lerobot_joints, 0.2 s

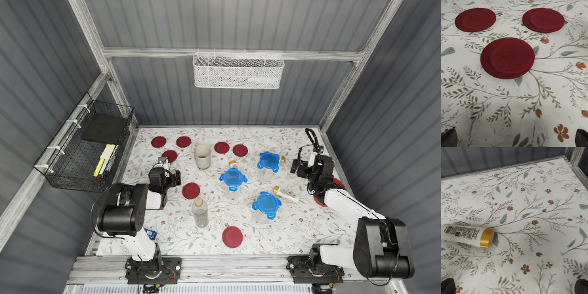R joints -2 75 35 8 6 9, 384 -333 139, 84 -12 -53, -19 -98 -8, 95. L joints 0 98 27 41 -3 -1, 401 310 47, 86 4 -51, 4 -100 -1, 96. Camera -125 66 893, 63 -2 -78, -1 -100 1
{"right_j1.pos": -2.1, "right_j2.pos": 74.8, "right_j3.pos": 35.4, "right_j4.pos": 7.9, "right_j5.pos": 5.5, "right_j6.pos": 8.6, "right_grip.pos": 99, "left_j1.pos": 0.0, "left_j2.pos": 98.1, "left_j3.pos": 26.8, "left_j4.pos": 40.9, "left_j5.pos": -2.9, "left_j6.pos": -1.0, "left_grip.pos": 100}

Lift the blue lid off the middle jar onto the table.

{"right_j1.pos": 1.8, "right_j2.pos": 67.8, "right_j3.pos": 44.4, "right_j4.pos": -20.8, "right_j5.pos": 3.8, "right_j6.pos": 3.1, "right_grip.pos": 99, "left_j1.pos": 0.0, "left_j2.pos": 98.1, "left_j3.pos": 26.8, "left_j4.pos": 40.9, "left_j5.pos": -2.9, "left_j6.pos": -1.0, "left_grip.pos": 100}
